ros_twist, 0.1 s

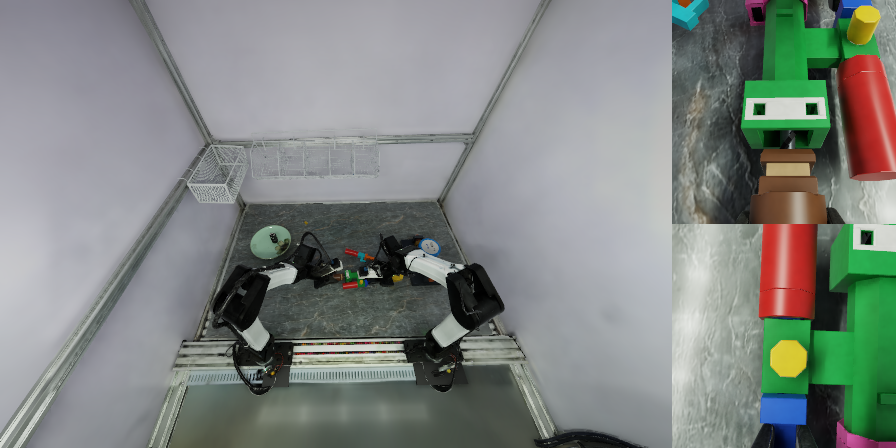R 247 -104 49, -5 53 -85, 99 13 3, 12. L 270 49 43, 8 -75 -65, -99 -12 1, 31. Camera -108 38 889, 62 0 -78, -2 -100 -1

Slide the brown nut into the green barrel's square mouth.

right_twist: {linear: {x: 0.000, y: 0.000, z: 0.000}, angular: {x: 0.00, y: 0.00, z: 0.00}}
right_gripper: {position: 0.000}
left_twist: {linear: {x: -0.001, y: 0.000, z: -0.004}, angular: {x: 0.00, y: 0.00, z: 0.00}}
left_gripper: {position: 0.000}
